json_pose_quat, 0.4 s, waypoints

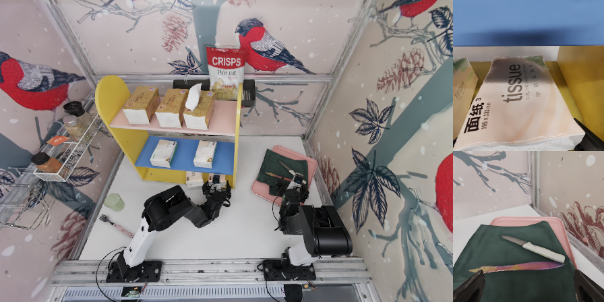R 343 -375 114, 89 -40 -21, -42 -91 -4, 94. L 385 -16 45, 97 -10 -23, -11 -99 -2, 92. Camera -112 -53 899, 64 -1 -77, -1 -100 0
{"right": {"position": [0.343, -0.375, 0.114], "rotation": [0.117, 0.756, -0.180, 0.618], "gripper": 0.094}, "left": {"position": [0.385, -0.016, 0.045], "rotation": [0.025, 0.782, -0.049, 0.621], "gripper": 0.092}}

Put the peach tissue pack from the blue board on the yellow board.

{"left": {"position": [0.355, -0.008, 0.049], "rotation": [0.019, 0.781, -0.032, 0.624], "gripper": 0.093}}
